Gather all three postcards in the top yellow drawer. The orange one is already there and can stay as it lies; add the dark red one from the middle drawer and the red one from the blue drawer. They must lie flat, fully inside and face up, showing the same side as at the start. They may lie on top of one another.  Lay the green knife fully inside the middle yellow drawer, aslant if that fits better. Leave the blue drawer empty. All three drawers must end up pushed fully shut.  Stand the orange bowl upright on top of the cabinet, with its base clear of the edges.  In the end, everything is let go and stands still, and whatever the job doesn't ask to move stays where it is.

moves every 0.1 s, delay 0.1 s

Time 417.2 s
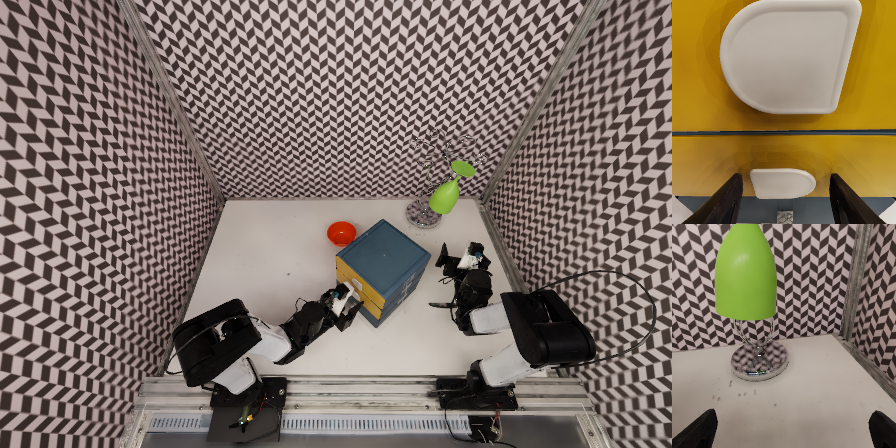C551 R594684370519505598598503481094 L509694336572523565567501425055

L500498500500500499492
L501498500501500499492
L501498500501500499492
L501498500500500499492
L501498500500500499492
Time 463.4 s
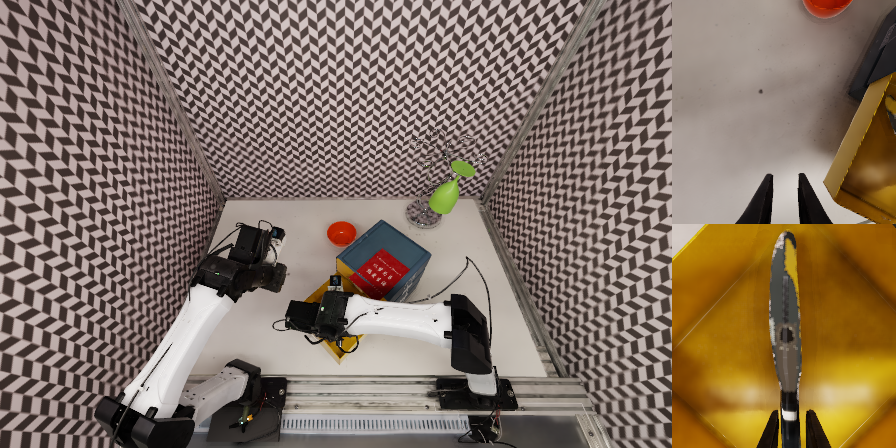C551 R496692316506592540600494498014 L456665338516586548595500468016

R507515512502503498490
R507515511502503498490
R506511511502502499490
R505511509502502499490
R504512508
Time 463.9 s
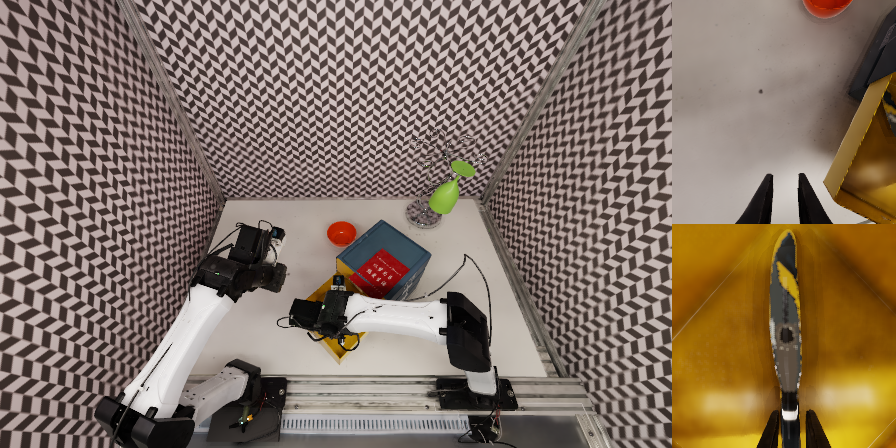C551 R498697318508591540600494495013 L456665338516586548595500468016

R503511507
R503511507
R504509506502501498517
R504507506502501498517
R505505506502501498515
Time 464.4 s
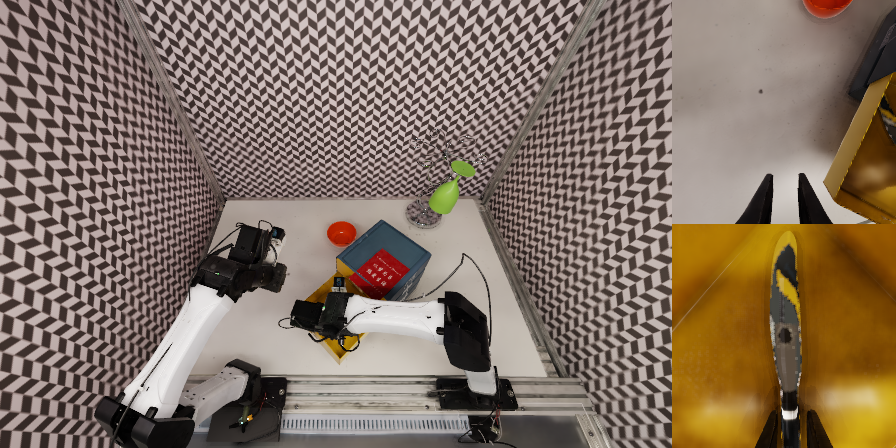C551 R498699319507591540600495495022 L456665338516586548595500468016

R505505506502501498500
R506505506502501497500
R505504506502501497500
R505503505
R504503503
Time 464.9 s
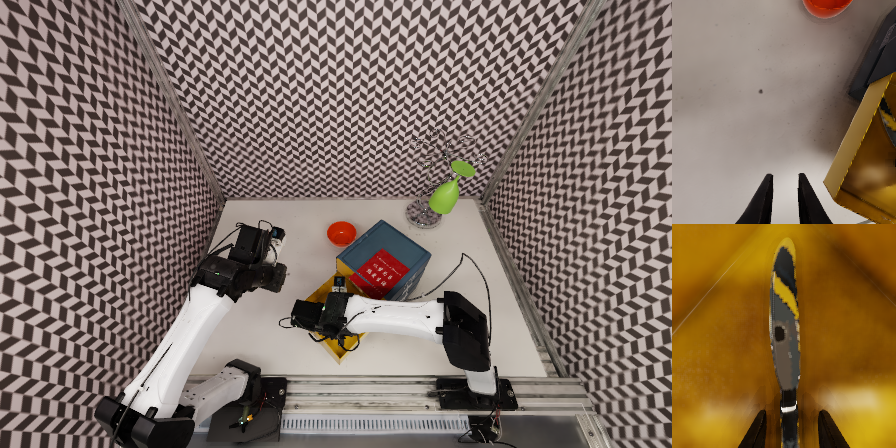C551 R498700320508591541600494494029 L456665338516586548595500468016

R503502501
hold
hold
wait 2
R497489497
R495478494
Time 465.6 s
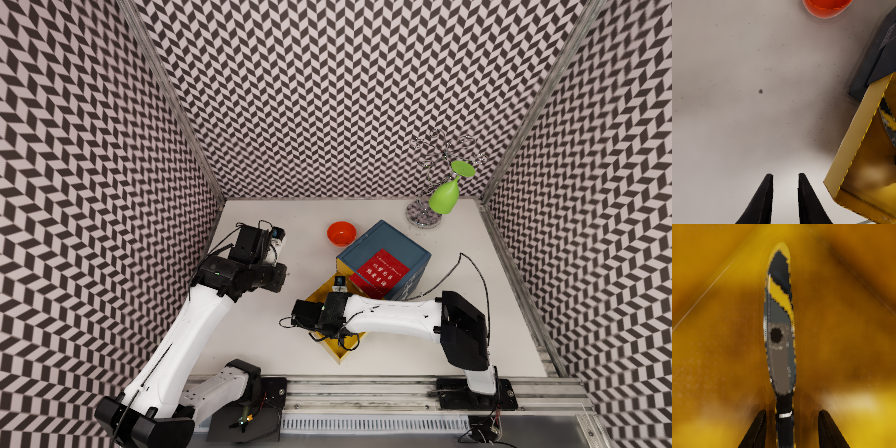C551 R499701320509590542600493494029 L456665338516586548595500468016

R491464490499498503500
R490455487500497506500
R494464486499497505500
R498459485500496507500
R500449487500496511500
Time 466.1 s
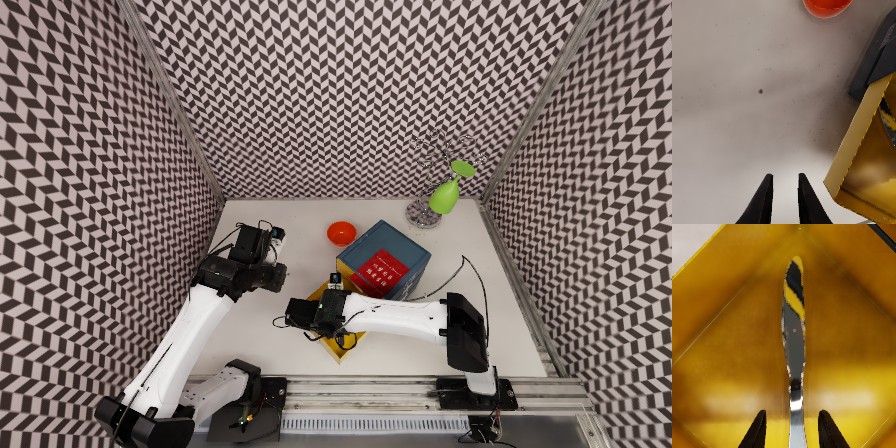C551 R496692318507590542600493497029 L456665338516586548595500468016

R499442488500495513500
R502438486501490515500
R507440484502484513500
R509453484502484510500
R512456484503481508500
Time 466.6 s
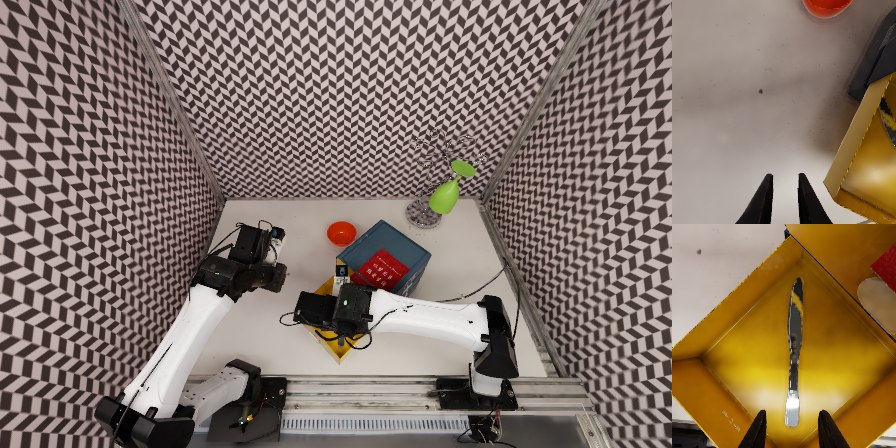C551 R498675315493589546600505504029 L456665338516586548595500468016

R512458484503479507500
R509464485503481507500
R515464488503482507500
R523466491503483506500
R523472493502485505500
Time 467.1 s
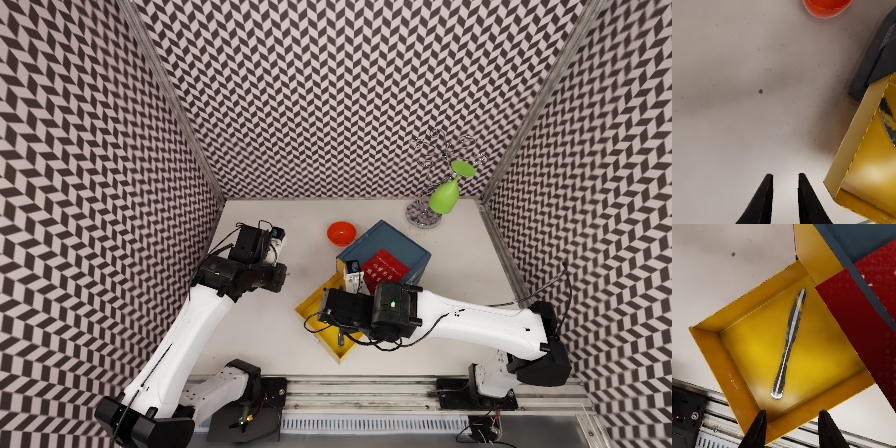C551 R506662312480586548596508526029 L456665338516586548595500468016

R527474497502487505500 L500501499
R532480501502489503500 L500501498500501500500
R538484503502489502500 L500501497
R527485501501491503500 L500501497
R528485500501491503500 L503505487500505500495
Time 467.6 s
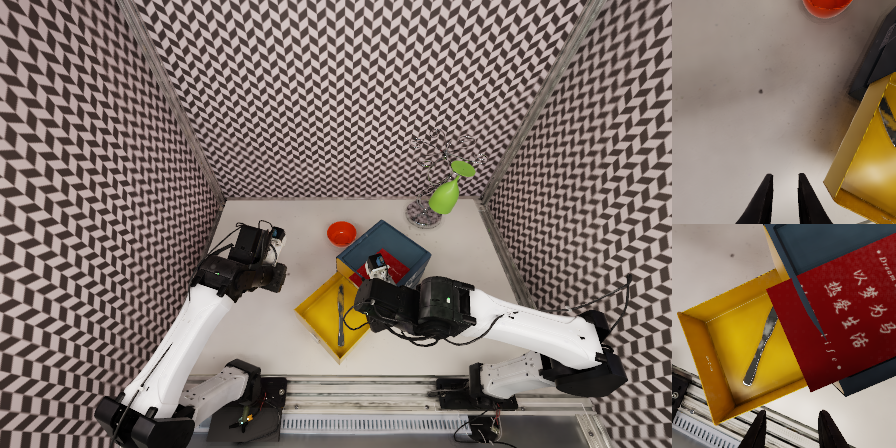C551 R521656313475583549593507536029 L456665338516586548595500468016

R529486501501491502500 L506509478499509501495
R537488502501491501500 L509513469498512501500
R528487500500491502500 L508512474498511501500
R529490501500493502500 L509515470497512501500
R530495503500496501500 L510518465496514502500
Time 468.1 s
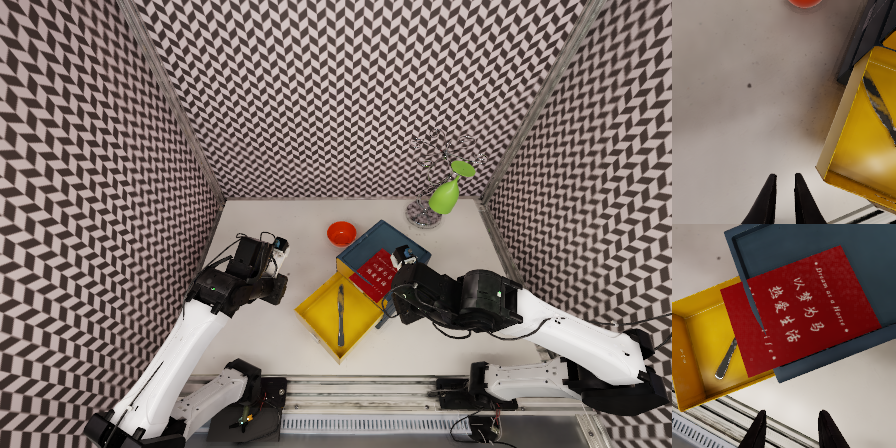C551 R534653317473582550592505540029 L458667331521585548591501458011

R536499507500499500500 L512521457495517502500
R526496503500498502500 L508517466496513502500
R525496504500498502500 L508519468496512502500
R526498506500500502500 L509521469497513502500
R532501509500502502500 L511526464496515502500
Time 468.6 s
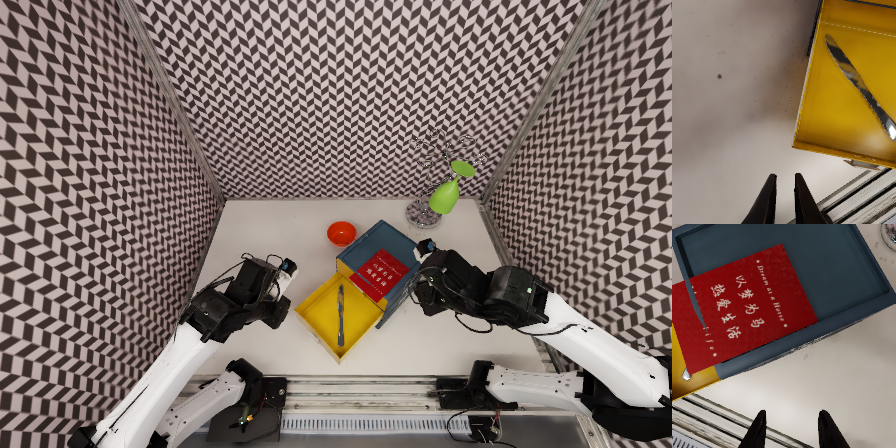C551 R548654322481583552594501533029 L463672318530586541580501440011

R523499505 L506520473497510502500
R521498505501499503500 L508523478498509501500
R522498508501500503500 L510528481499510500500
R527499511502501503500 L513533480500513500500
R527502513503502504500 L516531482502513498500
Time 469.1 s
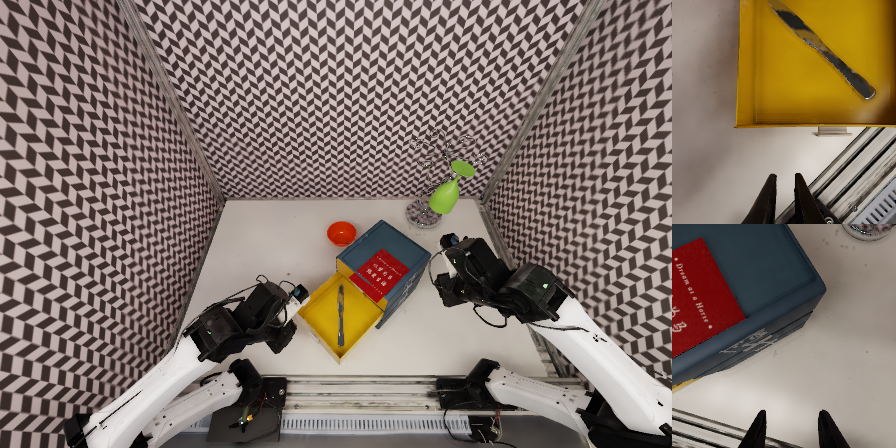C551 R562657326489584553597498523029 L467681307536588533568500427011

R524505513504501505500 L519528484503514497500
R520507514505500505500 L519527486503513496500
R508502512505497505500 L514518493503508496500
R503499512507496506500 L509509499503503497500
R501498512507496506500 L506501503502500497500
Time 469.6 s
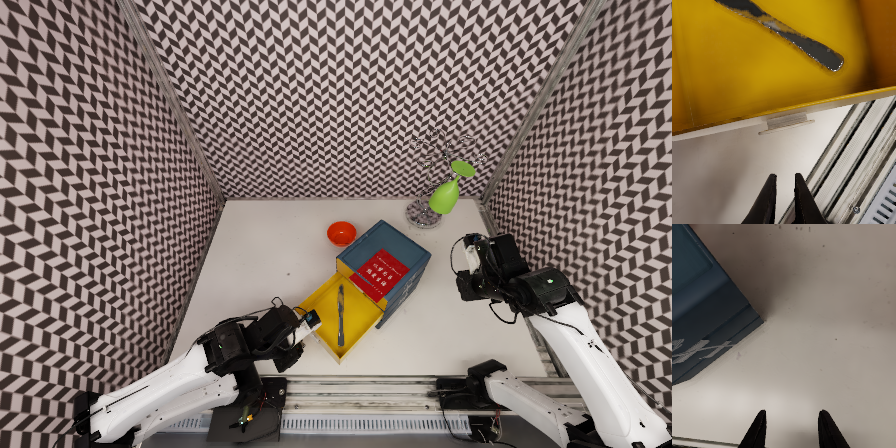C551 R577663329497586551599496511029 L472691300542587526553500415011

R504500512507498506500 L504501503502499498500
R502498511507498505500 L502502502
R499496511508497505500 L501503501
R497494510508497505500 L500503501
R497493510508497505500 L500502500
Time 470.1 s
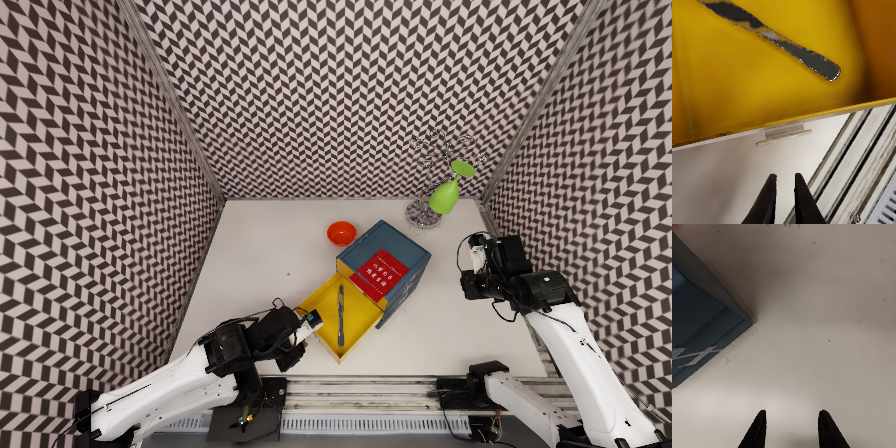C551 R582667331499586551600497507029 L474691301544585528553500415011

R496493509508497505500
R496493509507497505500
R497493509507498505500
R495492509507497505500
R493492508507497505500
